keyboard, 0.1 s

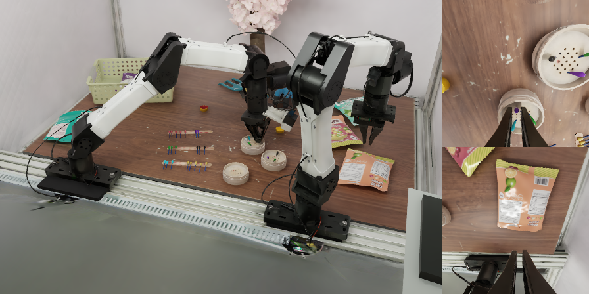R 370 688 1058, 1 100 4, 95 1 -30, 11. L 109 787 1222, 9 99 -5, -41 -1 -91, 13. Camera 828, 0 56 83, 100 0 0

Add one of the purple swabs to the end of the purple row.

L> f1 w1 x11
